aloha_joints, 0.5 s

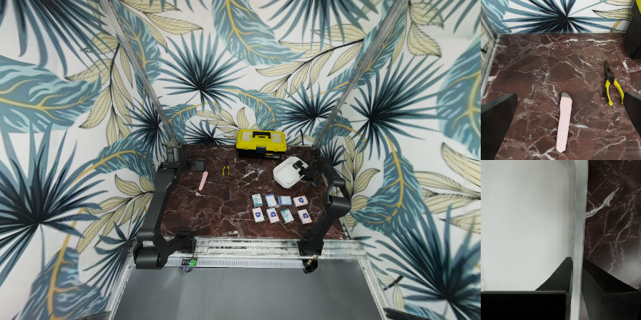R joints -11 111 84 -53 -7 40, 398 -361 75, 20 8 -98, -75 -62 -21, 4. L joints 0 70 74 -44 1 0, 354 302 285, 76 -2 -64, -1 -100 2, 86. Camera -95 40 891, 61 0 -79, 2 -100 1
[0.000, 1.222, 1.294, -0.770, 0.020, -0.007, 1.00, -0.197, 1.930, 1.473, -0.932, -0.123, 0.705, 0.05]

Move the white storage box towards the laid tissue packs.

[0.000, 1.222, 1.294, -0.770, 0.020, -0.007, 1.00, -0.206, 1.867, 1.416, -0.939, -0.129, 0.692, 0.01]
